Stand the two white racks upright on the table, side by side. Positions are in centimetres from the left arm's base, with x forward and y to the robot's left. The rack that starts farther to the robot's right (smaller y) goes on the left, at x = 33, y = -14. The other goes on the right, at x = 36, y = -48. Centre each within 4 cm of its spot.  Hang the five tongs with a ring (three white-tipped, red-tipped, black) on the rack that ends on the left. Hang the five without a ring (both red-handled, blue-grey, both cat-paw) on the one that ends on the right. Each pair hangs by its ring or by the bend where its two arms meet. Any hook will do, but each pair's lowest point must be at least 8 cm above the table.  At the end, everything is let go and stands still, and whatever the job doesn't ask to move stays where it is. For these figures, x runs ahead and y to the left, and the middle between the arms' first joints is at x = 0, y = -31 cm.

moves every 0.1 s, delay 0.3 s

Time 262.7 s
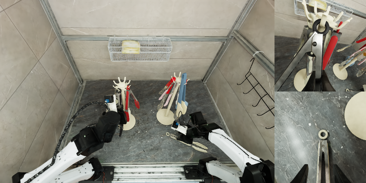C550 R567706329458589519542501591045 L481638344522529593595473486010

L504498510512500495491
L503497508510500496491
L502497505506500497491
L502496503504500498491
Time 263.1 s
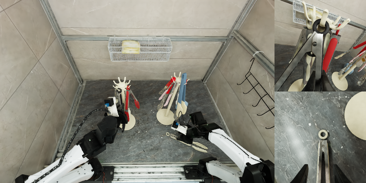C550 R567706329458589519542501591045 L482640347523513596594471482010

L502496502
L502497501
L502499501
hold
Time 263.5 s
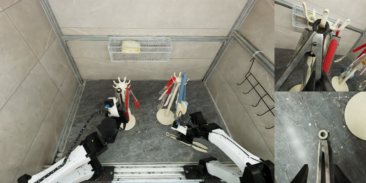C550 R567706329458589519542501591045 L482640348523507597593470480010

hold
hold
hold
hold
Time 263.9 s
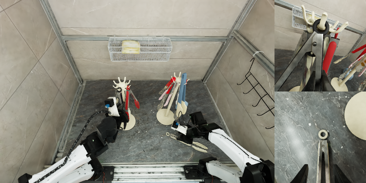C550 R567706329458589519542501591045 L483639349523506597593470480010

hold
L500501499500500500514
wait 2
L500503500499500500493
L499505500498500501495
